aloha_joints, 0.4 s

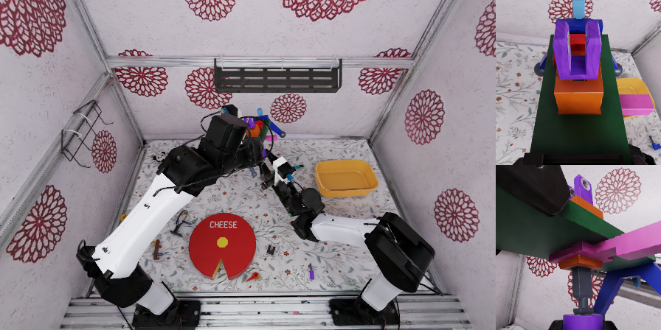R joints 43 96 48 74 8 -13, 355 9 343, 74 52 43, 50 -85 16, 24. L joints -43 89 114 -59 -12 -35, 320 51 409, 74 -40 -53, -22 -90 38, 60. Camera -129 61 885, 64 -1 -77, -1 -100 0
[-0.755, 1.553, 1.985, -1.023, -0.214, -0.613, 0.69, 0.753, 1.681, 0.842, 1.287, 0.145, -0.229, 0.27]

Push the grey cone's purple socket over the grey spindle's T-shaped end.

[-0.759, 1.551, 1.985, -1.017, -0.224, -0.614, 0.55, 0.740, 1.689, 0.862, 1.281, 0.110, -0.195, 0.14]
